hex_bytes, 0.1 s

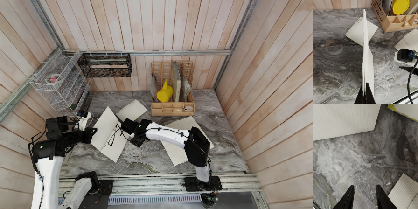R -117 763 359, -18 94 28, 49 -16 86, 36. L -326 618 340, 32 68 66, 95 -17 -27, 2. Camera 879, -1 77 64, 100 1 0

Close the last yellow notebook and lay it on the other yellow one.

81A8C37C279C83D89EA4B89F86783F7F57F2899FFF
